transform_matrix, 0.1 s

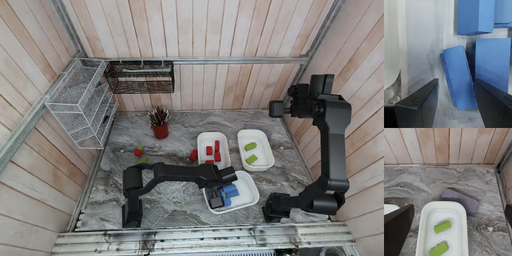R 302 -333 378, 74 0 -67, 0 -100 0, 86. L 118 -51 52, 24 -17 -96, -96 -21 -20, 32. Camera -199 56 875, 64 -2 -77, -3 -100 0
right matrix: 0.670 0.000 0.742 0.302 -0.001 -1.000 0.001 -0.333 0.742 -0.002 -0.670 0.378; gripper: 0.086
left matrix: 0.161 -0.957 0.240 0.118 -0.963 -0.205 -0.172 -0.051 0.214 -0.203 -0.955 0.052; gripper: 0.032

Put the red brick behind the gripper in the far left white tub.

right matrix: 0.671 0.000 0.742 0.302 -0.001 -1.000 0.001 -0.333 0.742 -0.002 -0.671 0.378
left matrix: 0.159 -0.958 0.239 0.118 -0.964 -0.203 -0.173 -0.051 0.214 -0.203 -0.955 0.052; gripper: 0.033
